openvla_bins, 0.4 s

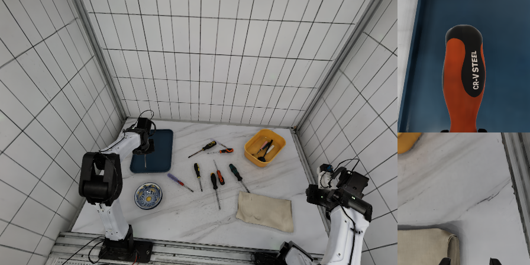R 451 239 712, 13 15 98, 97 20 -16, 30. L -282 96 940, -18 34 92, 97 -11 23, 22. Camera 857, 2 -67 -74

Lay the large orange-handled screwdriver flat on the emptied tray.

128 128 128 128 128 128 83 114 127 157 131 155 146 0
